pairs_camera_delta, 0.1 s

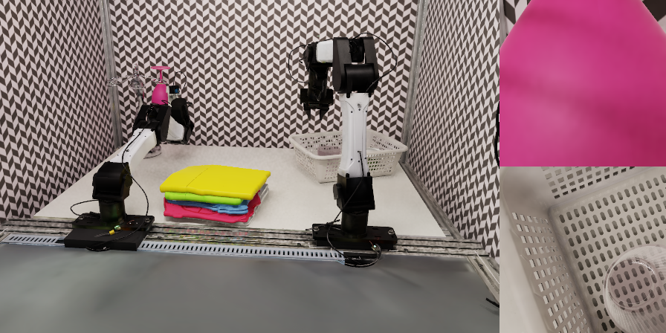R 212 -163 1395, 5 66 75, 100 3 -9, 27. L -350 -246 1718, -60 -51 62, 77 -18 61, 83. Camera 541, 0 -94 -34

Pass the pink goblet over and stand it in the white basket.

R: rotation rx=+0.1 ry=+0.0 rz=+0.0 grip=+1 | L: position x=-2 y=+20 z=+14 rotation rx=-2.4 ry=+0.0 rz=+0.4 grip=-5
